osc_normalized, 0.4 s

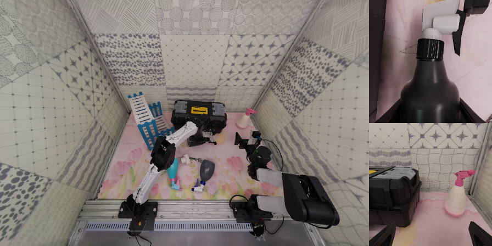R 376 -325 179, 100 0 -2, 0 -100 0, 94. L 407 -52 60, 17 -20 -97, -98 -14 -14, 63. Camera -46 61 801, 64 0 -77, 0 -100 0

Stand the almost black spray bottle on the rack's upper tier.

[0.000, 0.000, 0.000, 0.000, 0.000, 0.000, -1.00, 0.006, 0.001, 0.125, -0.012, -0.010, 0.010, -0.12]
